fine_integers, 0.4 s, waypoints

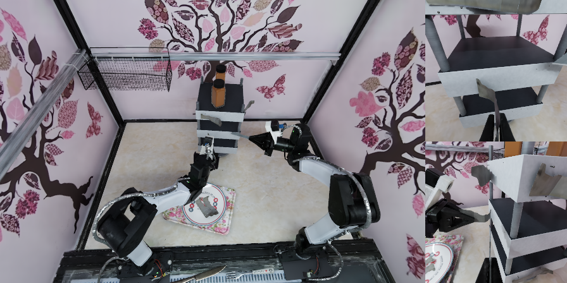R 389 -145 249, 37 93 -6, 93 -37 1, 2. L 390 30 206, 94 -31 -15, -31 -95 -1, 6. Camera -112 80 870, 62 -7 -78, -9 -100 2
38858,-14510,24939,-15308,-10542,-14530,172,39027,2990,20631,22091,-3671,19095,602

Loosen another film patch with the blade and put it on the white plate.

37883,-16025,28575,-15837,-10065,-14605,0,33491,4465,18242,23902,-5829,16284,0
